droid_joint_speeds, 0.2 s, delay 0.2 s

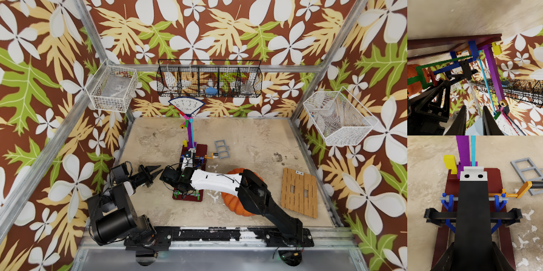R joints 70 136 113 -49 48 67, 296 138 93, 76 -7 -65, -9 -100 0, 39. L joints 30 80 22 7 69 -114, 286 286 111, 65 -71 -29, 76 58 28, 19. Camera -118 66 881, 63 0 -78, 0 -100 0

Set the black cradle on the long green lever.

[0.02, -0.01, 0.01, -0.03, 0.00, 0.02, 0.35, 0.00, 0.00, 0.00, 0.00, 0.00, 0.00, 0.78]
